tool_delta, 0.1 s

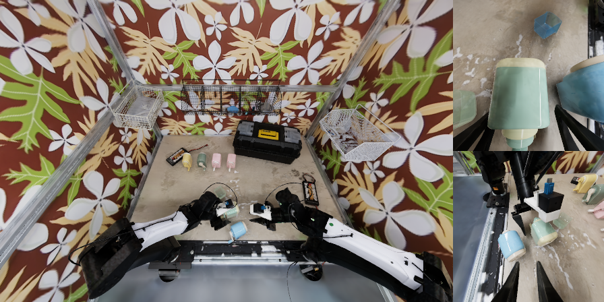R 115 665 163, -81 58 8, 9 -1 100, 26. L -2 759 202, 67 72 19, 31 -3 -95, 85. Camera 795, 0 78 63, 100 0 0

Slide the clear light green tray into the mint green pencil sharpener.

R500500500500500500499 L518497500501522503499
